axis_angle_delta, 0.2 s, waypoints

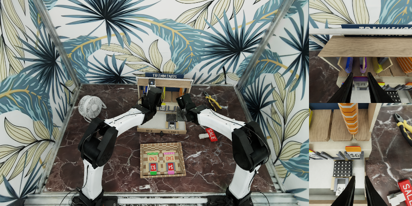R 427 -131 89, 57 -3 -82, -7 -100 -1, 19. L 508 50 173, 90 -6 -43, -6 -100 1, 31. Camera -115 58 879, 62 -2 -78, -1 -100 2

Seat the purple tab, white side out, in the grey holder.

right position: -0.9 -0.8 1.1; rotation: -0.44 0.88 0.16 1.1; gripper: 2.0
left position: 0.3 -0.4 -0.6; rotation: 0.35 0.03 0.94 1.7; gripper: 2.7
